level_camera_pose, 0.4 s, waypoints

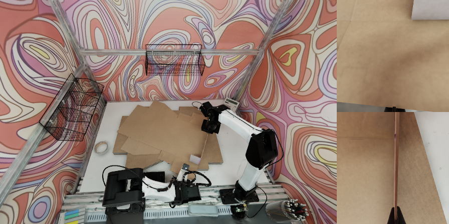R 268 760 470, 10 98 14, 92 -3 -39, 2. L 82 850 221, 16 73 66, 94 9 -32, 0. Camera 887, 1 77 64, 100 -1 0
R567690367510598514592497461002 L521712305516573566594509468000

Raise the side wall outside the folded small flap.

R567690367510598514592497461000 L528695316519576562594504467000
